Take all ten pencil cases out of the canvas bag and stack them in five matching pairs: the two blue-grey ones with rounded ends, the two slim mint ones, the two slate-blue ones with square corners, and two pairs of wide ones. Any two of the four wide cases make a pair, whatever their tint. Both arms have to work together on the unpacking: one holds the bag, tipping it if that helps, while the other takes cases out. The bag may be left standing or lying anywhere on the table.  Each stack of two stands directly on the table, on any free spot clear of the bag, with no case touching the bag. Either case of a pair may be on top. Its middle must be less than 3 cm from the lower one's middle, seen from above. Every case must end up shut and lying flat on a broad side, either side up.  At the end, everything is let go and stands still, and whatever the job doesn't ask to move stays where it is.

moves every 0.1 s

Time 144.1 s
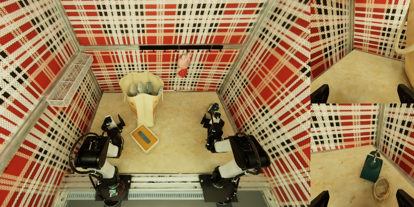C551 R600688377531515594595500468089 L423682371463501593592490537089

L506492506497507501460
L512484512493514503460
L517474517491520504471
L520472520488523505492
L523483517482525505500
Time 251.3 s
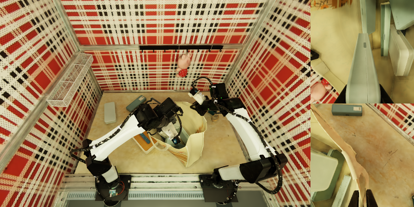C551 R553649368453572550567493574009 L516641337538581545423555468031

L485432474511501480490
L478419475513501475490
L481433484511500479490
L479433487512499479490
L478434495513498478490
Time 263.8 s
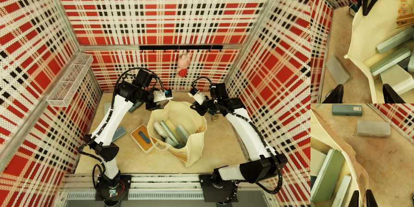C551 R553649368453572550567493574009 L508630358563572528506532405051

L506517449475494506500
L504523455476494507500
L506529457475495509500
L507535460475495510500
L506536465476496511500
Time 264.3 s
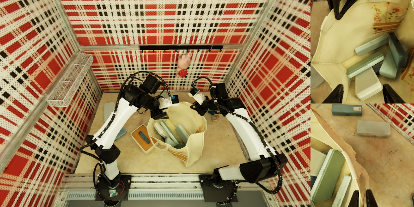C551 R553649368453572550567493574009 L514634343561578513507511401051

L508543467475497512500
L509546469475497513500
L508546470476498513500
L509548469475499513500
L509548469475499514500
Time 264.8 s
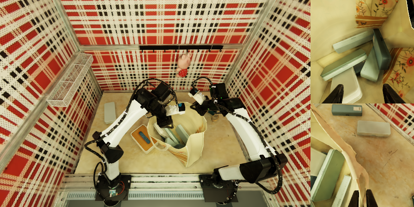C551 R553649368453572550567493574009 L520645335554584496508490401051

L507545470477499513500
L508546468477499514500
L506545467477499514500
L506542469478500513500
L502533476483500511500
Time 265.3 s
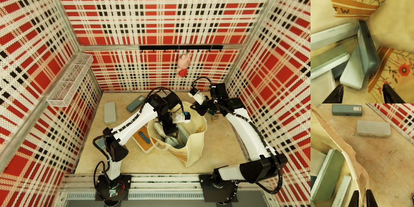C551 R553649368453572550567493574009 L525658327545587478509471405051

L499529478485500510500
L498526478486500510500
L498526477486500510500
L498527478487500510500
L496525479488500510500
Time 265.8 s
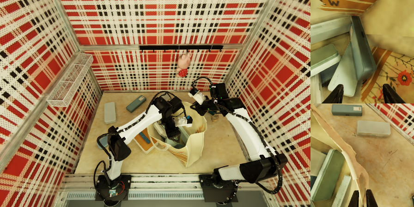C551 R553649368453572550567493574009 L528664323542586470510462408051

L495522481489500510500
L495520482489500509500
L494521482489500510500
L494521482489500510500
L493520483490501510500
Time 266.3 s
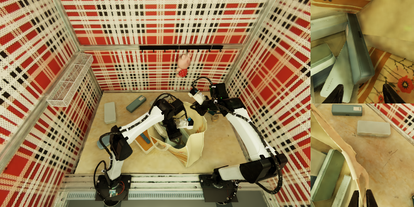C551 R553649368453572550567493574009 L529666321540585466511458410051

L492518484491501509500
L490516485492500508500
L490514486493500508500
L490512486493500508500
L490509487494500507500
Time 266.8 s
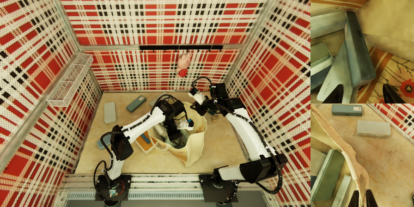C551 R553649368453572550567493574009 L530668321539585464512456411051

L490509487494501507500
L491508488495501507500
L492505491496500505500
L494504494497500504500
L496503497498500503500
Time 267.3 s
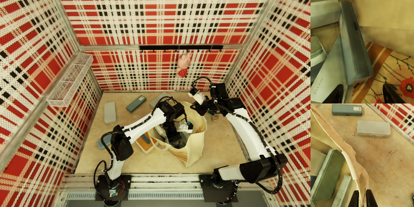C551 R553649368453572550567493574009 L527671318534585460514453413051

hold
hold
L501500502
L502500502
L502499502
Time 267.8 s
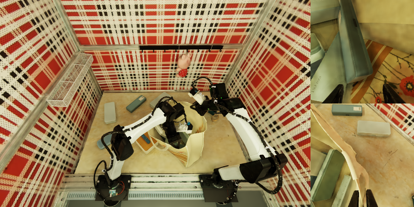C551 R553649368453572550567493574009 L527671317533585459515452413051

L502498502
L501498502
L501498501
hold
hold
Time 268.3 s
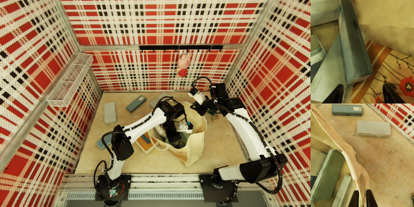C551 R553649368453572550567493574009 L527670318533585459514453413051

hold
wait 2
L500507499501500499500
L501513498501500497500
L503518495501500497500
L505514493502500496500
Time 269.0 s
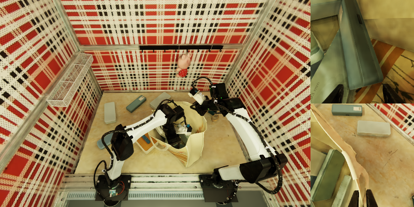C551 R553649368453572550567493574009 L527677317531585457515451414051

L509506494503500494500
L509501495504500494500
L508500496503500494500
L505498497503500495500
L503498497502500496500
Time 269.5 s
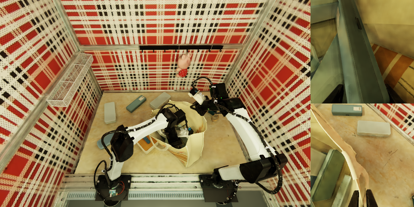C551 R553649368453572550567493574009 L529681315532585458514452413051

L503498496502499496500
L503499495502499496500
L503500494502500497500
L502498495501500497500
L501497495
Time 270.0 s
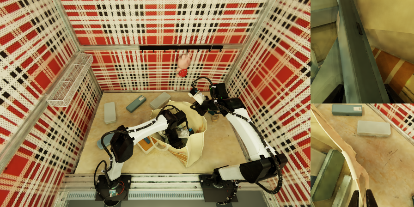C551 R553649368453572550567493574009 L531683315534585460513453413051

L499497495
L498497495
L498496495
L498496495
L497495495
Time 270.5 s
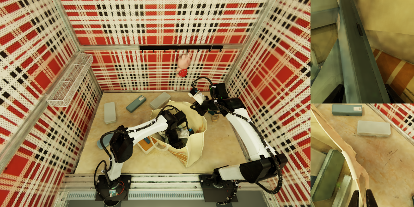C551 R553649368453572550567493574009 L531683315536585460513454412050

L497496495
L497497495
L498499496
L498500496
L498500496
L498500496
L498501497
L498501497
L498500497
L498500497
L498500497
L498501498
L498500498
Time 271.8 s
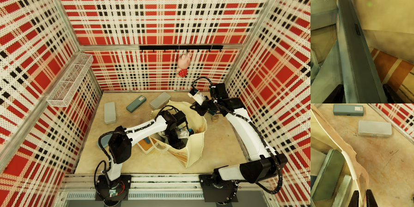C551 R552649367452573549567494574009 L531682314536584460513453412050

L499501498
L499500499
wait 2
R500499502
hold
R501499502 L500500500500500500460
R501499502 L500500500500500500460
R501498503 L501500501501500499468
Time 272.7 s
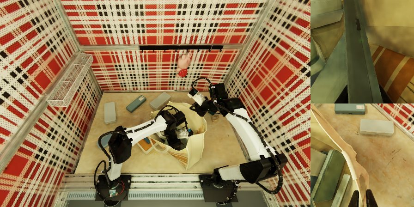C551 R552650366452573548566495575009 L530682314534586461515454412030

R501497505 L504497498499501497472
R501497505 L504497498499501498472
R501497505 L504497498499501498472
R501497505 L502489505
R501497505 L501481512
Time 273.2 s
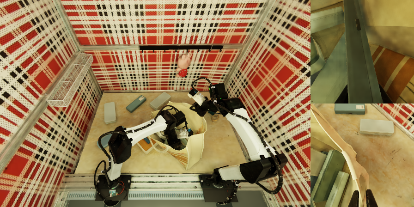C551 R552650366452573548566495575009 L529682314534586461515454412029

R500497505 L500474518499501497490
R500497505 L501471523500501495490
R500497504 L498469524502501494490
R500497504 L496467524504501493490
R500497504 L488461524511500490490
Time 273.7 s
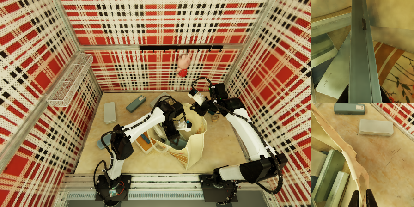C551 R552650367452573548566494575009 L526670322534587464517456412027

R500498503 L480455524517499488490
R500498503 L473449523522498487490
R500498502 L466442526527496487490
R500498502 L463446529530494488490
R500498502 L461454534531491491490
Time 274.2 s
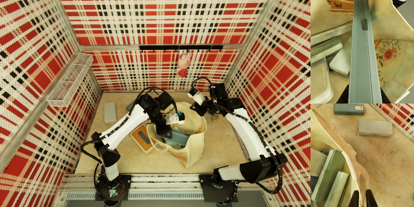C551 R552649367452573549567494574009 L515649322549584479510471405026

R500498501 L461460538533489493490
R500498501 L462461541534488493490
R500498501 L463460542535487493490
L464457544537487493490
L465455545537486493490
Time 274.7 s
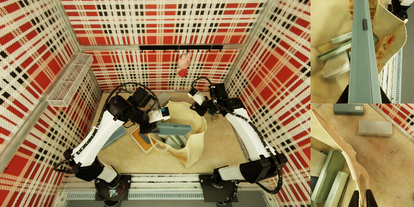C551 R552649367452573549567494574009 L500634323559580505515496401026

L465454546538486493490
L476466543530487495490
L487478540523489497490
L497487539517490499490
L499491540515490500490
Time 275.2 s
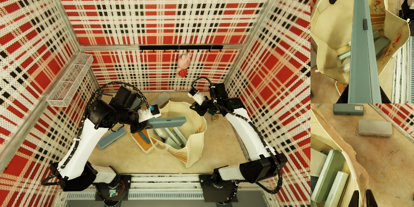C551 R552649367452573549567494574009 L493627325563575520518512402026

L499490539514490499490
L499489539514490499490
L500490535513491499490
L501491528511493499490
L501491520509495499490
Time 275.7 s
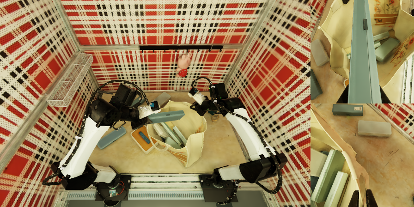C551 R552649368452573550567493574009 L492626332561573530524519405026

L501492514507497499490
L501494509505498499490
L502496504503499499490
L501497501
L501498499
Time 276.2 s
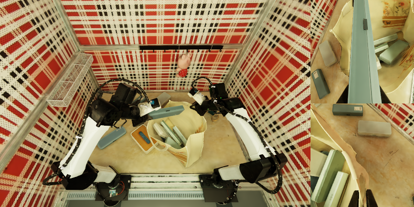C551 R552649368452573550567493574009 L492625335561571536527524407026

L500499497
L500500497
L500500497
L500500497
L500500497
L500500498
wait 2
L500500498
L500500498
hold
L488488501507498498490
L476476504514496496490
L466468510521494495490
L464464515526493496490
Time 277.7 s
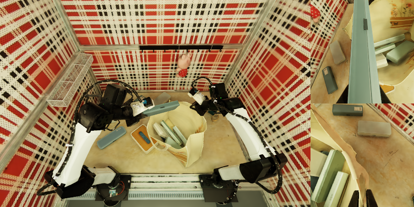C551 R552649368452572550567493574009 L484619336561564548533534412026

L469475525526494500490
L473486535524495504490
L482494534518496505490
L487502537516498507490
L489506537516499509490
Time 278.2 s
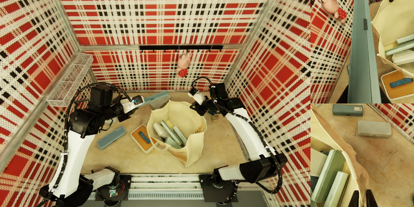C551 R552649368452572550567493574009 L474617345554554565537553424026

L485512542516498511490
L486514543515498512490
L486514543515498513490
L487515544515498514490
L490510536512498511490
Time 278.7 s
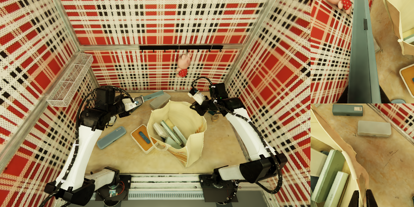C551 R552649368452572550567493574009 L469627358545554571529566431026

L490513537511497511490
L489515538511497511490
L486521542511497513490
L488517535508497510490
L488516536509497511490
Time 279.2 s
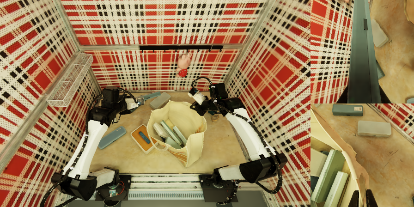C551 R552649368452572550567493574009 L466636369538554575521574436026

L488516536510498511490
L486521540510497513490
L488518534508497511490
L487517534508497511490
L486517535510498512490
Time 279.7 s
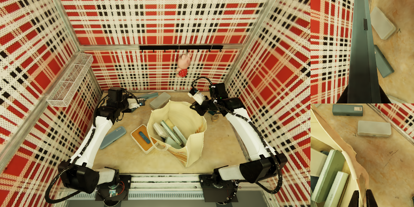C551 R552649368452572550567493574009 L464645379531554578511580441026

L484522540510497513490
L487519533508497511490
L487519533508497511490
L486517534509498511490
L483522538510497513490
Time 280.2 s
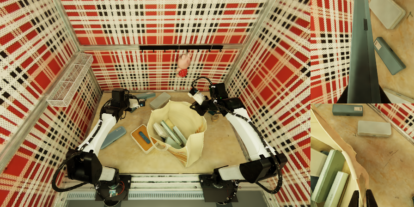C551 R552649368452572550567493574009 L460655390524553582501584446026

L485520531507497511490
L486520531508497511490
L485518533509498512490
L483523537510497513490
L485521530507497511490
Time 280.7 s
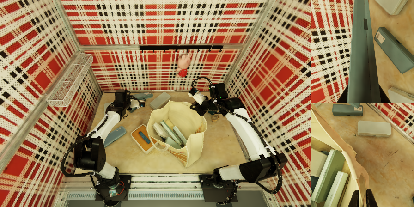C551 R552649368452572550567493574009 L457666400517551584489586450026

L484522529507497511490
L484519531509497512490
L482523534510497512490
L484522528508497511490
L485519524507497510490
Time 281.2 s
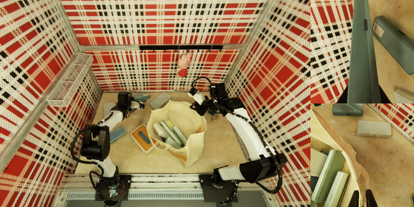C551 R552649368452572550567493574009 L453677409511549586479586454026

L487511522508497509490
L487510521508497508490
L487511519506497507490
L487510516505497506490
L489508514505497505490
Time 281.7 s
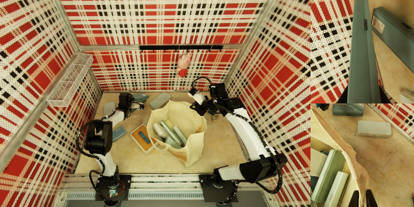C551 R552649368452572550567493574009 L451682414508546589472586458026

L490506512505497505490
L491505512504497504490
L490506511504496504490
L490507511503496504490
L490505510503496503490
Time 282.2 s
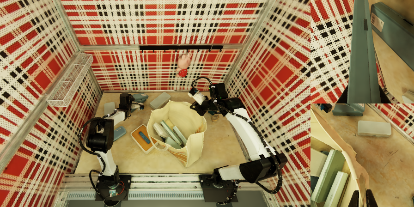C551 R552649368452572550567493574009 L451685417506544590469586460026

L491502509503497502490
L492499508503497501490
L492498507503497501490
L493499507503497501490
L493499507503497501490
